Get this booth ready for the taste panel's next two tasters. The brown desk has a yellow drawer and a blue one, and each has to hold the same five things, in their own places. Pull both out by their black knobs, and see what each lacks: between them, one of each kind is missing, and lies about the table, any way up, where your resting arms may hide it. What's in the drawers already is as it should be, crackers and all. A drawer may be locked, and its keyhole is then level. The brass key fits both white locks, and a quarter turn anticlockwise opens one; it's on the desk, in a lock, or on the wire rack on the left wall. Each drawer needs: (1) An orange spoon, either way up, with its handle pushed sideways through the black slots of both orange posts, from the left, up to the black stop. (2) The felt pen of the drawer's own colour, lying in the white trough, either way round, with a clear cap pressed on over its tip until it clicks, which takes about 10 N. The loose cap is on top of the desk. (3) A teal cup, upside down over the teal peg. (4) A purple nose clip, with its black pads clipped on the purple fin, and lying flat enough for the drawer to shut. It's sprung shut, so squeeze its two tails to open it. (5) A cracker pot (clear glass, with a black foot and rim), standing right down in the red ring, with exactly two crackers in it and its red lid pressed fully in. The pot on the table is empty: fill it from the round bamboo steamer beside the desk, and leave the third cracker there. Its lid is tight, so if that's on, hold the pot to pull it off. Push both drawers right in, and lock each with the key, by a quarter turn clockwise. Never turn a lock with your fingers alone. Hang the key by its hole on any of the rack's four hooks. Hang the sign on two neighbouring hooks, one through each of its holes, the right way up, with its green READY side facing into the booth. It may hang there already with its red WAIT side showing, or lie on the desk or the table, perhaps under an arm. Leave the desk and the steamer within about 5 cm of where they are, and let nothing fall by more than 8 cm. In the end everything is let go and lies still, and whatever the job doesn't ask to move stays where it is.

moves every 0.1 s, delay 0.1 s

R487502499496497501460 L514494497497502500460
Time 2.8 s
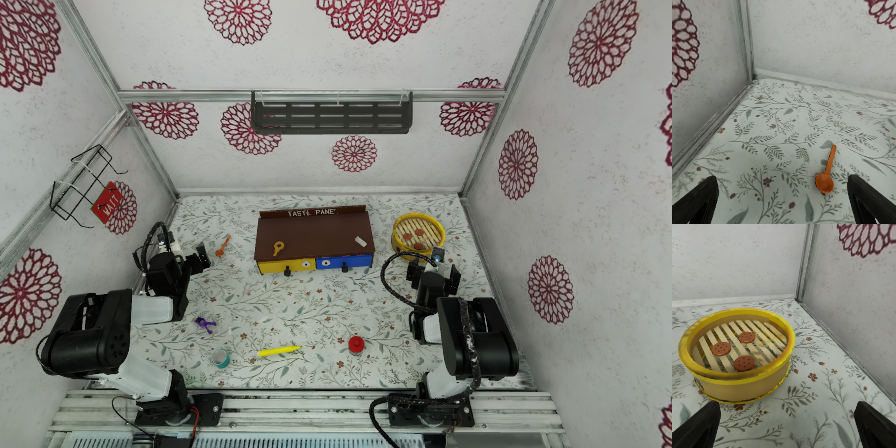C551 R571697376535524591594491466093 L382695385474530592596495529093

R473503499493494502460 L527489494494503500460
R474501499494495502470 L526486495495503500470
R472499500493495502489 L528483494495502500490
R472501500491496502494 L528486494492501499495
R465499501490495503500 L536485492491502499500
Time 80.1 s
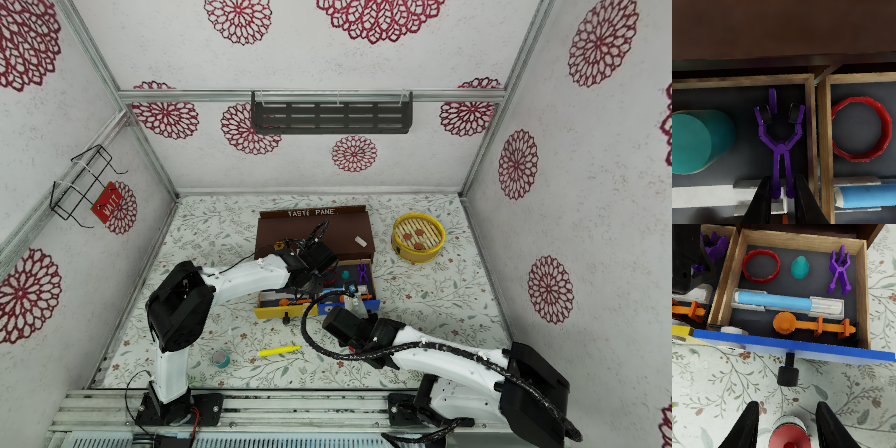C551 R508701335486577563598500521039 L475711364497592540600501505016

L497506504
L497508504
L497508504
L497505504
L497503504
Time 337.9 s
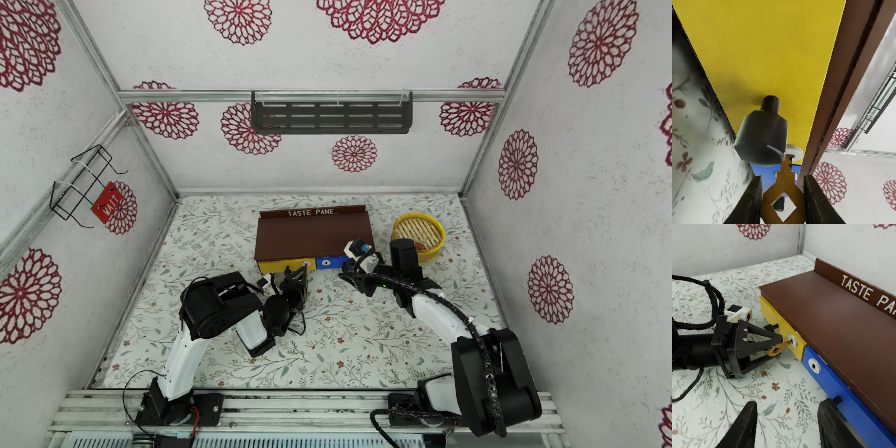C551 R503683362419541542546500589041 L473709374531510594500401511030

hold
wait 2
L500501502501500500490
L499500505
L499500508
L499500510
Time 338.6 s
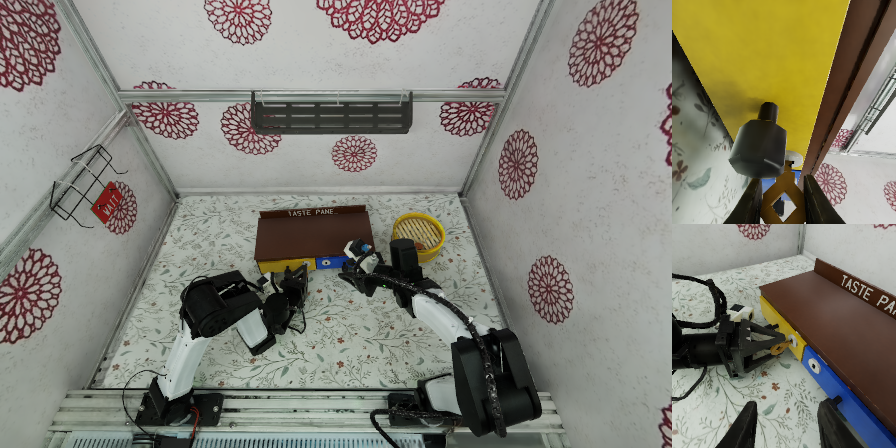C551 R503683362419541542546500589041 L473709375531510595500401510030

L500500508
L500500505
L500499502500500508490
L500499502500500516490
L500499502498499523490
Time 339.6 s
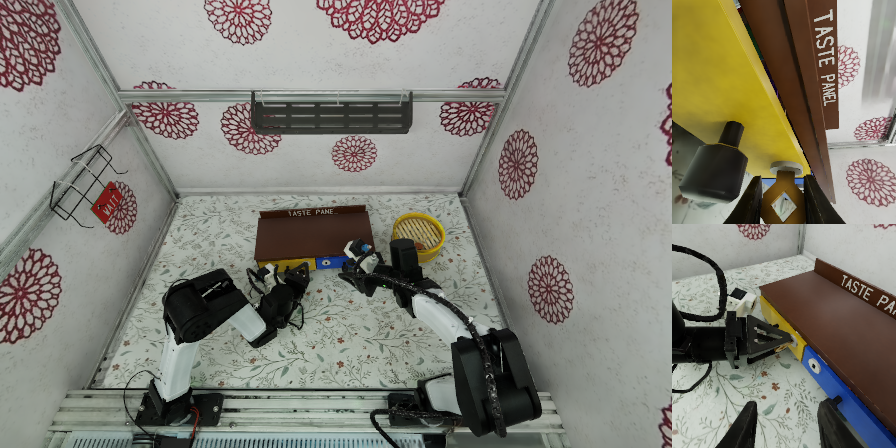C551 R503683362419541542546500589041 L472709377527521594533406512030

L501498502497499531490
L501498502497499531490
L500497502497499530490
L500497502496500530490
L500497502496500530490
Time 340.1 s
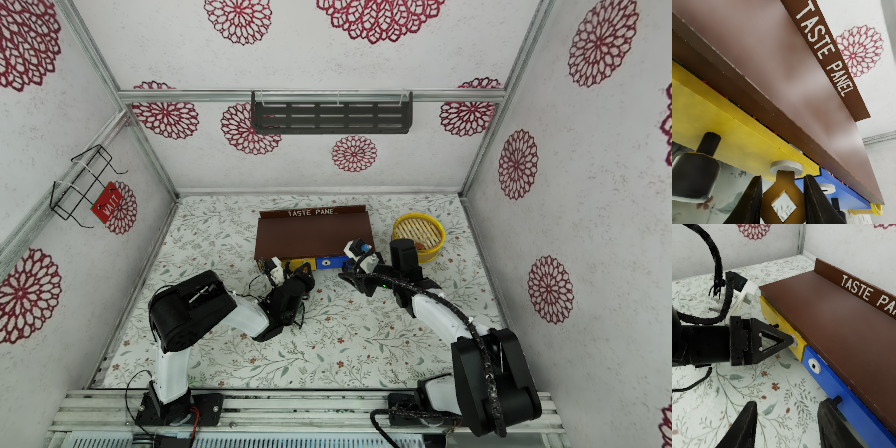C551 R503683362419541542546500589041 L473708377516531594564424514030

L501497502496500530490
L501497502496500530490
L500497502496500529490
L500497502496500528490
L501497502496500528490
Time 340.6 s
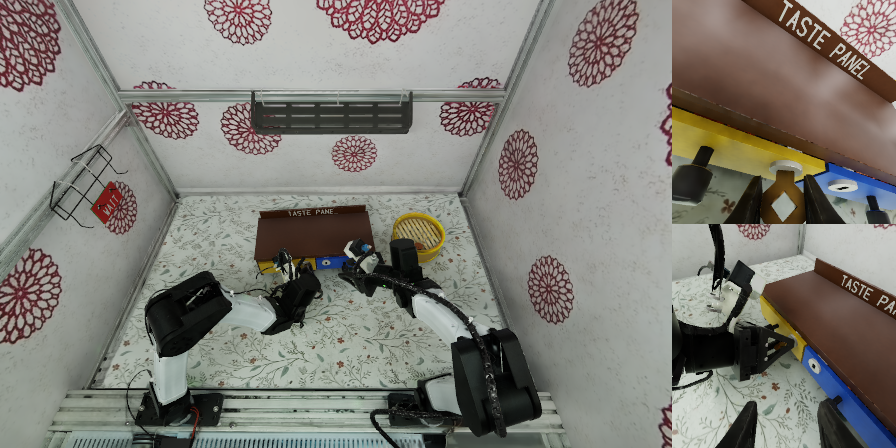C551 R503683362419541542546500589041 L473708377502538592587453517030

L501497502496500528490
L501497502497500528490
L501497502498500528490
L501497502498500528490
L501497502498499528490
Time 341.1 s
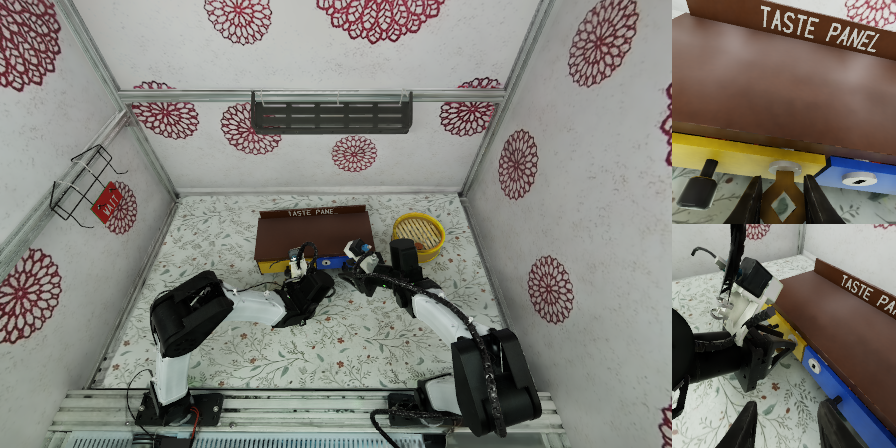C551 R503683362419541542546500589041 L473707377489541590598487517030

L501497502498499528490
L501497501499499520490
L501497501500499511490
L500497501502500499490
L500497501502500492490
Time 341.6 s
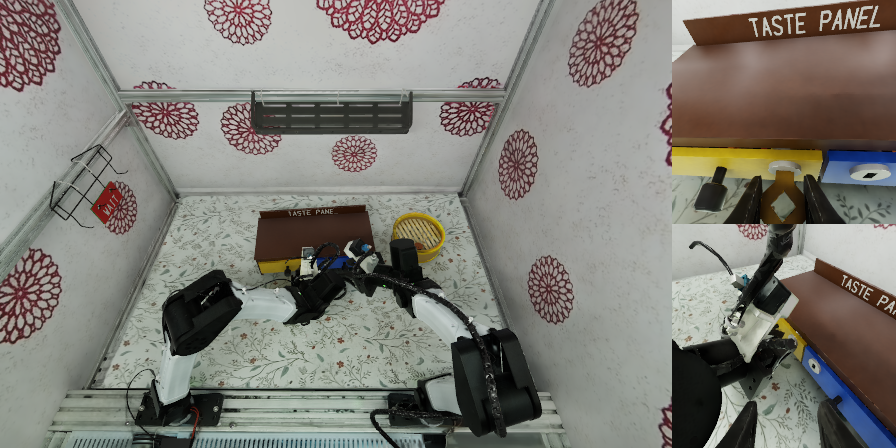C551 R503683362419541542546500589041 L473707377479540589598511518030

L500498501503500490490
L500497501502500489490
L500497501501500491490
L500497502500500492490
L500497502500500493490
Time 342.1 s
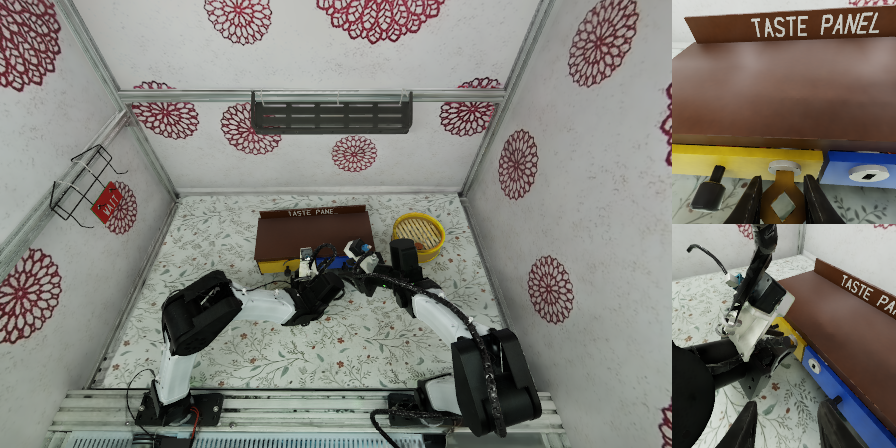C551 R503683362419541542546500589041 L473707377480538590598507518030

L500497502500501493490
L500497502500501493490
L500497502500501494490
L499497502500500494515
L500497502500500495515
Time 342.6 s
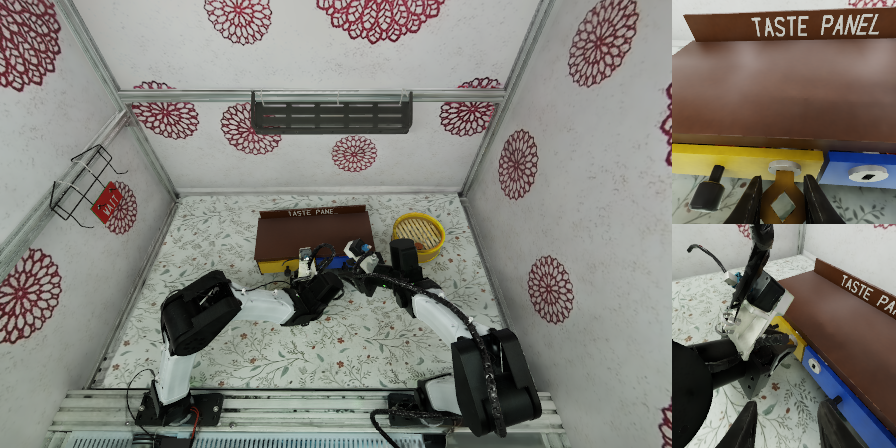C551 R503683362419541542546500589041 L473708377482539590598505518031

L499497501501499497511
L499496497
L498496496
L497496496
L496498496506497504500
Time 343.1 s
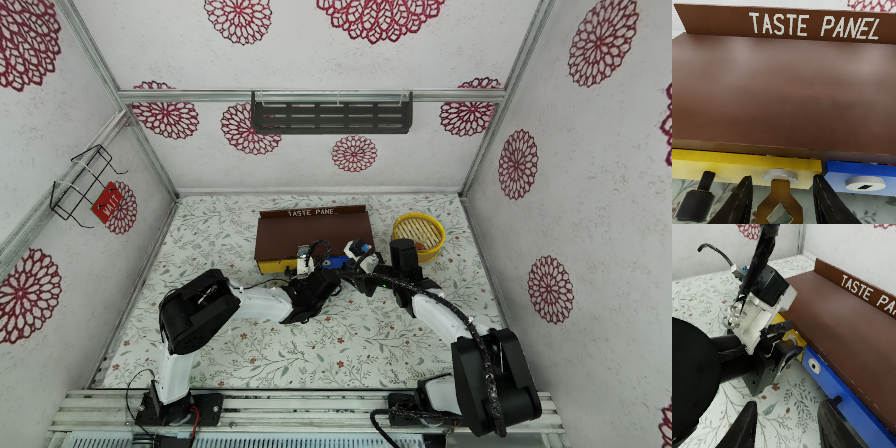C551 R503683362419541542546500589041 L474708379485541590598499517043

L496501495511496505500
L497503495516495505500
L499506496518495506500
L499510497518494507500
L498511496518494507500
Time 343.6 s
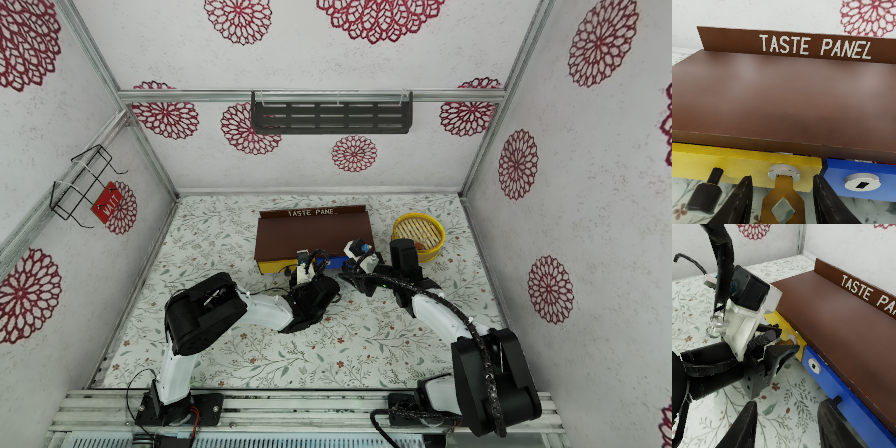C551 R503683362419541542546500589041 L473707377482527594598498520043

L498506497514495505500
L498502498509496503500
L498500500505497502500
L499503499502498503500
L499508499500498504500
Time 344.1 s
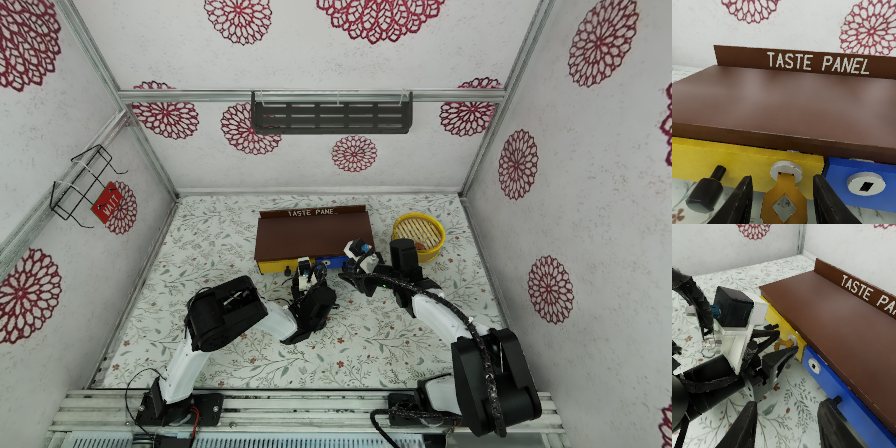C551 R503683362419541542546500589041 L473707377477513597597496523043

L499511498499499504500
L500511499499499504500
L501509499499500503500
L501504500
L502499501
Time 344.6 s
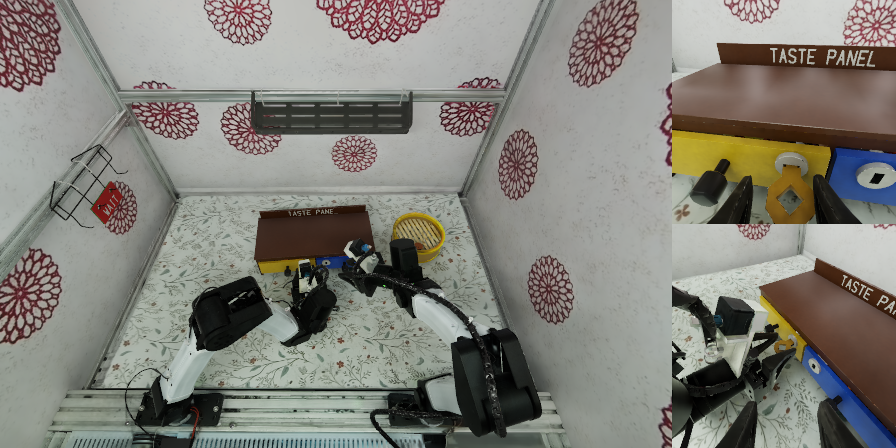C551 R503683362419541542546500589041 L472709376476513596597500525043

L502498501
L502498501
hold
hold
L500500500500500500475
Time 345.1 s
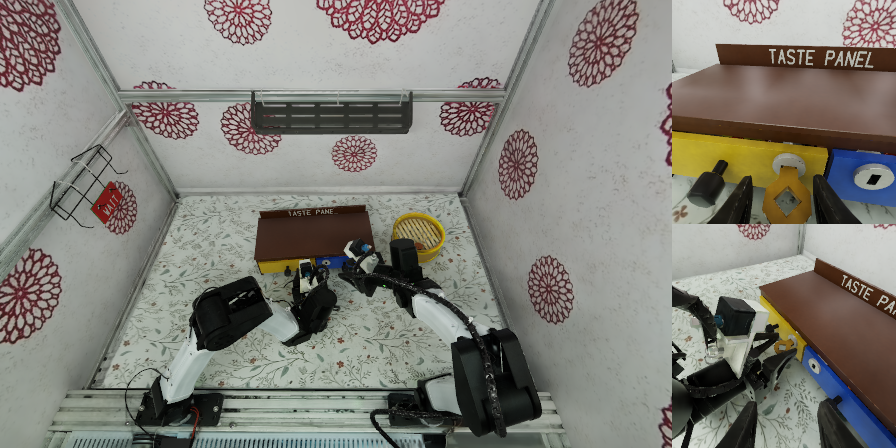C551 R503683362419541542546500589041 L473709377476512596597500524043

L500500500500500500475
L500500500500500500487
L500500500500500500489
L500500500500500500489
L500500500500500500489
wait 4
L500499497497499500490
L501497495493497500490
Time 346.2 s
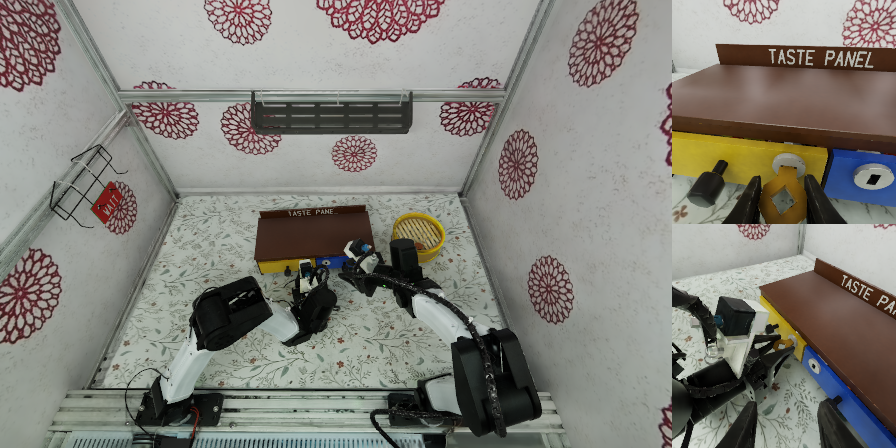C551 R503683362419541542546500589041 L473709377476512596597500525031

L500497495493498501490
L500498496494500501490
L500498492496501500490
L500498489
L500498485
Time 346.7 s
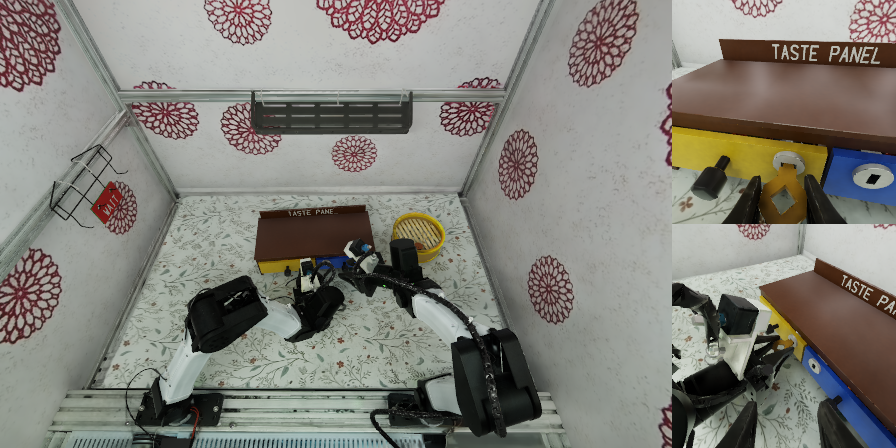C551 R503683362419541542546500589041 L473709376472516595596501528031

L500498482
L500498485
L500498485
L498496486
L495494488
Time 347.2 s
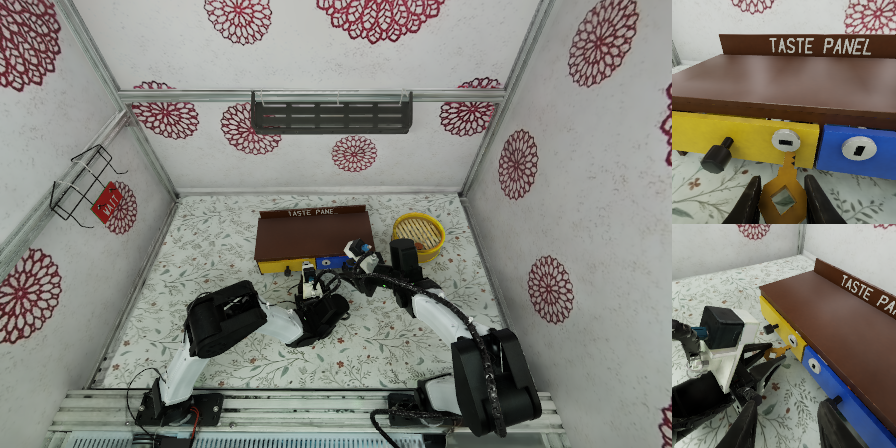C551 R503683362419541542546500589041 L475710371474518595596502526031

L494492488
L494490488
L494490488
L493490490
L492490493502497500490
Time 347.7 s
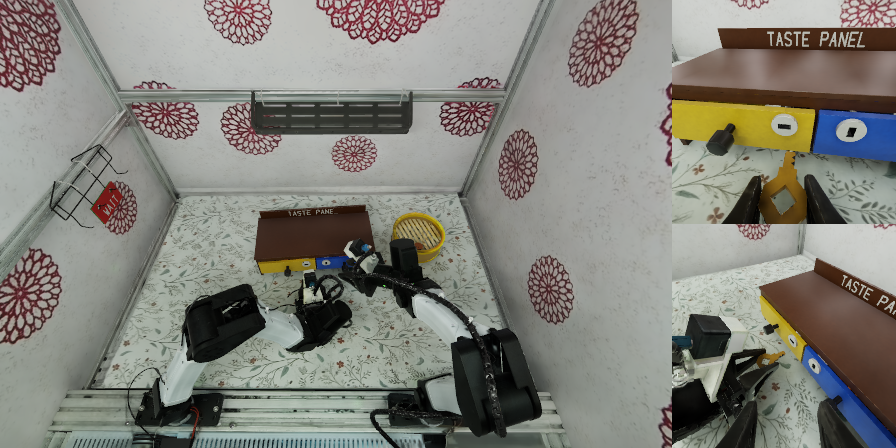C551 R503683362419541542546500589041 L476711367476520595597502524031

L491490496502497500490
L491489497502497500490
L492489497502498500490
L493489497
L494490498
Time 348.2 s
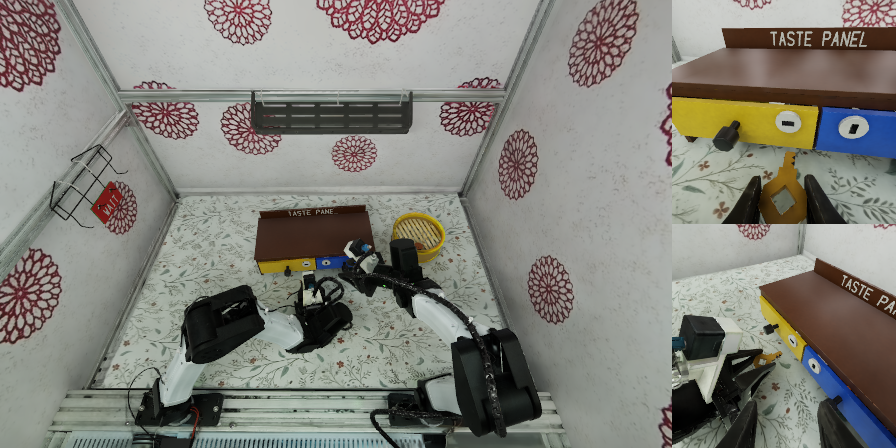C551 R503683362419541542546500589041 L475710366474519595597502526031

L496493499
L498498499
hold
hold
hold
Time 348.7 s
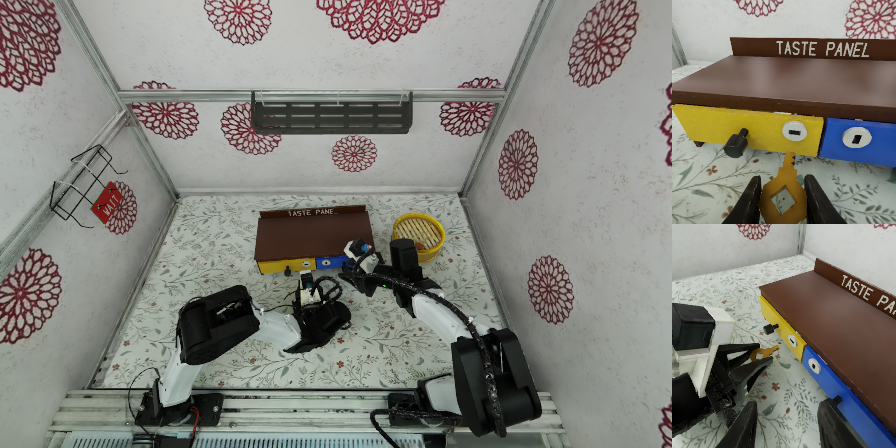C551 R503683362419541542546500589041 L474708365473518595596502527031

hold
R512500504500503500500 L503501500500500492490
R523499507500506500500 L505501500501500484490
R535499510500508500500 L508501501502500479490
R540497509500509500500 L511500501502501476490
R533497505500506501500 L512501501501502478490
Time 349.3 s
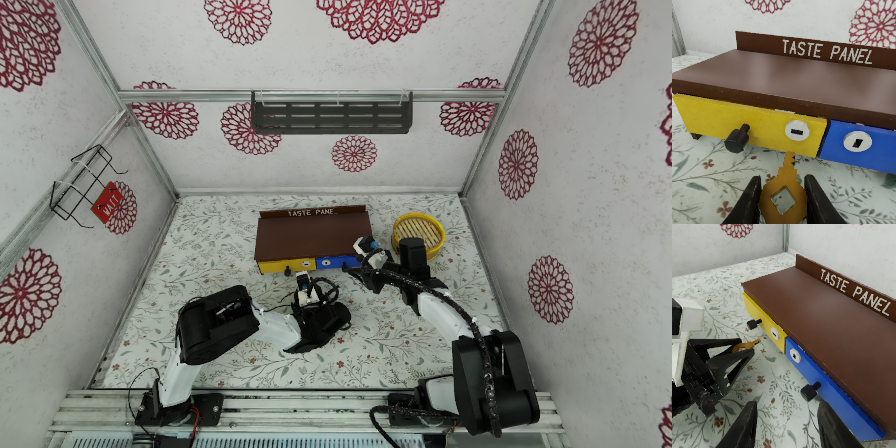C551 R511683366423541549553500585041 L474708365473518595595490529031

R528497502500505501500 L514501501501503476490
R526497502500504501500 L515500502501503473490
R518496500 L516501502501504470490
R508496497 L517501502501504468490
R499494495501497501500 L517501502501504467490
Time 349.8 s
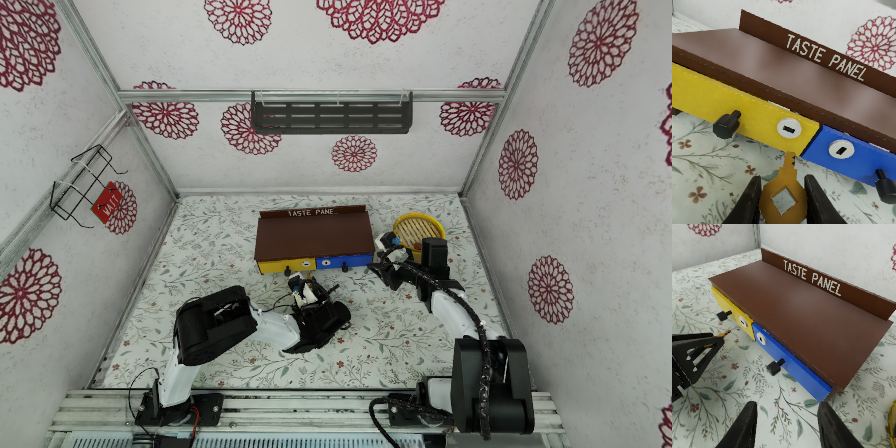C551 R524684369429542557562500578041 L476708365479522595589464528031

R497494495501497501500 L518500502501503467490
R497493496501497501500 L518500502502503467490
R497493497502497501500 L518499502502503467490
R498493498 L518499502502504467490
R499494499 L519499502502504466490
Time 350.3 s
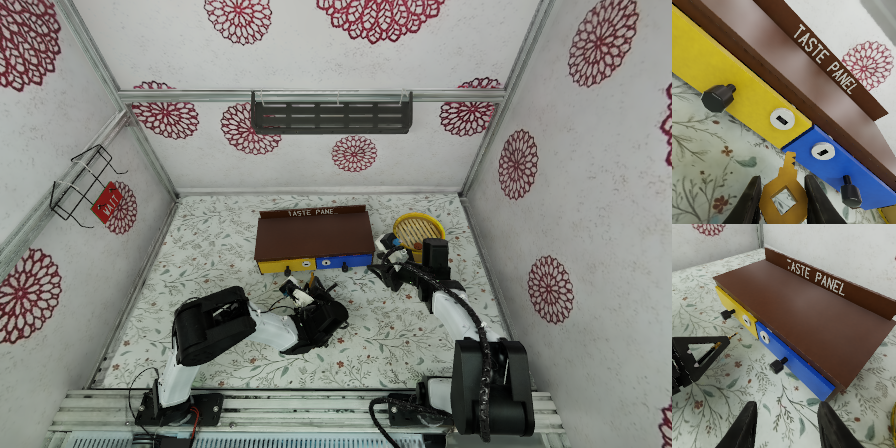C551 R523684368428542555561500579041 L479709365487524596571435526031

R499496500 L520499502502504466490
R500498501 L520499502502504466490
R501499502 L520500501502504467490
L519501501502505467490
L519502501502505467490
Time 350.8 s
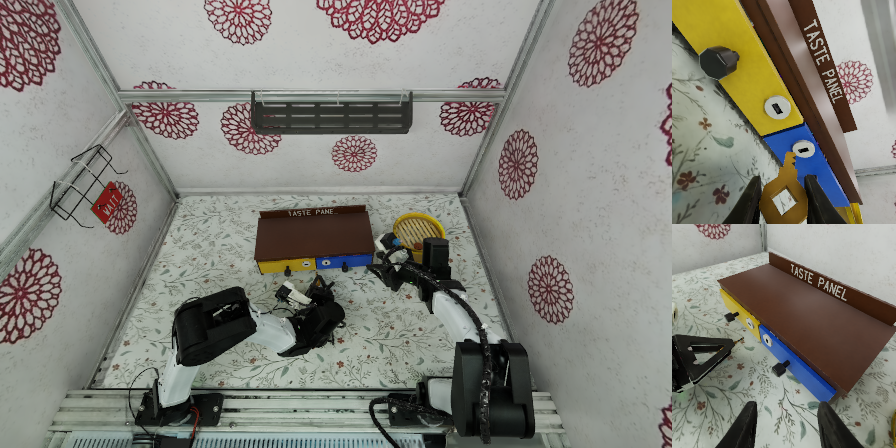C551 R523682368427541555560499580041 L483708366495523597543413523031

L519504501502505468490
L520506503502505468490
L519509504502505469490
L516511507501505478490
L512510509500505485490
